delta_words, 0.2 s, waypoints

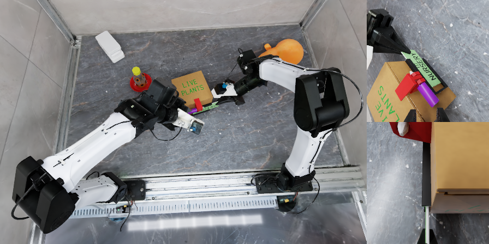R 131 745 349, -69 68 -24, -33 0 94, 2. L 3 645 264, 58 76 28, -38 56 -74, 19. Camera 804, -1 94 34, 100 2 0

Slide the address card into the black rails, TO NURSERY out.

R left 14 near 4 cw 1 tipleft 1 close 2 L right 0 tipaway 0 open 1
